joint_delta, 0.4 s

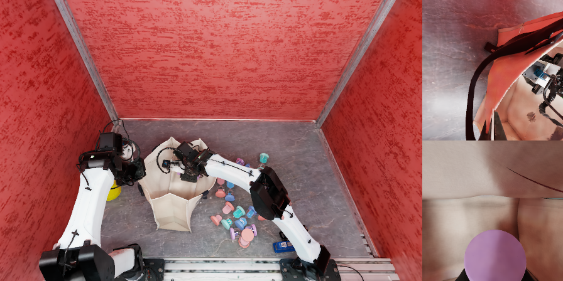R joints 52 140 121 -43 4 -33, 372 153 63, 36 32 -88, 93 -14 33, 35. L joints 9 71 67 -63 18 -11, 278 294 206, 40 -25 -88, 20 -92 35, 2. Camera -120 58 888, 63 -2 -77, 0 -100 2

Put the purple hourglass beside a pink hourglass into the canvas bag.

R498502500503503501496 L500500500500500500498
